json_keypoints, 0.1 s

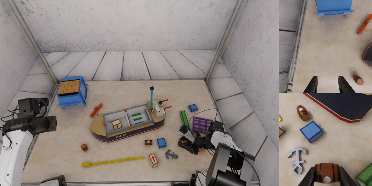R 224 -281 56, 35 62 -70, 86 -52 -2, 42. L 263 372 200, 53 13 -84, 12 -99 -8, 33. Camera -136 -49 865, 66 -1 -75, -2 -100 -1
{"right": {"points": [181.3, -354.9, 140.5, 197.6, -265.0, 56.8, 250.3, -296.7, 55.6]}, "left": {"points": [200.1, 356.1, 300.6, 266.7, 345.9, 197.9, 260.3, 398.6, 202.2]}}

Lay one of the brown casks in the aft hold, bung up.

{"right": {"points": [182.0, -355.1, 143.9, 203.0, -268.2, 59.7, 247.5, -295.2, 59.0]}, "left": {"points": [199.8, 356.0, 300.7, 266.6, 345.5, 198.0, 260.1, 398.8, 202.4]}}
